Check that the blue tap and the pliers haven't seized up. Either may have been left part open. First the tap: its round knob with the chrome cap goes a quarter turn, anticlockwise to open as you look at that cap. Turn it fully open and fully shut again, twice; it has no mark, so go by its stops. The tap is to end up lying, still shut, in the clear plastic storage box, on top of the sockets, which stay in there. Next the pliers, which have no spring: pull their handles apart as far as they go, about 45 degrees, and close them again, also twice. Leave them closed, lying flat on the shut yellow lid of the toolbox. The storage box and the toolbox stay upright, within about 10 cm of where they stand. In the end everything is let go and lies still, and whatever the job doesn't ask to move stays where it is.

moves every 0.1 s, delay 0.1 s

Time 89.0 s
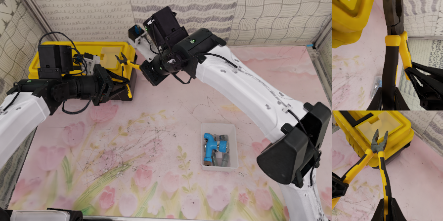C560 R477620355448574543564501577012 L461622343572553544552416515018

R510505502500482501490 L501503489500508501490
R509505501499485501490 L502503490500507501490
R505505501498491501490 L500503494499504501490
R501504501498496501490 L498502496
R498504502 L497501499
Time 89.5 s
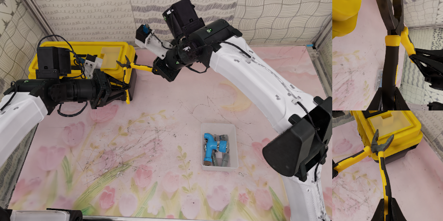C560 R481620356440573533549500587012 L462622340576552538553416509018

R498504503 L496502500
R497504502 L497502501
R496504500498502501490 L498502501
R490504500498508501490 L497501506498495501490
R484504500497515501490 L495500511497492501490
R480504498497521502490 L495500515497489501490
R478503499497525502490 L496500519497487502490
R480503501498528503490 L499499521498485503490
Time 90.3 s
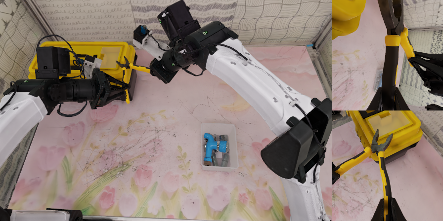C560 R478621355445575537558502582012 L461622341575553540552416514018

R482503501499529503490 L501499523499484503490
R484503500499528504490 L504500523499484504490
R486503500499527504490 L506500521500485504490
R489504501500523504490 L505501518500487504490
R490504501500520504490 L505501516501488505490
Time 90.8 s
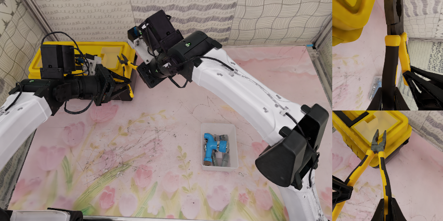C560 R475621353457575549577503564012 L463622345569555547551417522018

R490504500500518504490 L505501515501489505490
R490504500500518505490 L506502514501489505490
R490504499500518505490 L506502513501489505490
R491505499500515505490 L504503512501490505490
R491505500500512504490 L501503510501492505490
